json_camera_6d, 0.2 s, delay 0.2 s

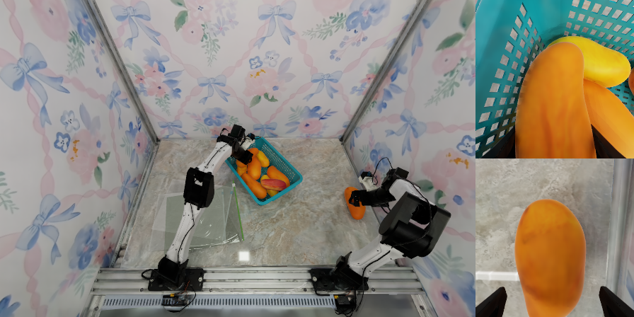R 561 196 892, -4 38 92, 100 2 3, 91. L 41 -6 1048, 40 26 88, 74 48 -47, 64. Camera 882, 0 -63 -78
{"right": {"position": [0.561, 0.196, 0.892], "rotation": [0.005, -0.923, 0.385, 0.999, 0.020, 0.035], "gripper": 0.091}, "left": {"position": [0.041, -0.006, 1.048], "rotation": [0.544, -0.839, 0.001, 0.739, 0.479, -0.473], "gripper": 0.064}}

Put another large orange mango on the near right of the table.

{"right": {"position": [0.558, 0.161, 0.843], "rotation": [0.012, -0.928, 0.372, 0.999, 0.025, 0.029], "gripper": 0.091}, "left": {"position": [0.041, -0.007, 1.045], "rotation": [0.544, -0.839, 0.001, 0.739, 0.479, -0.473], "gripper": 0.052}}
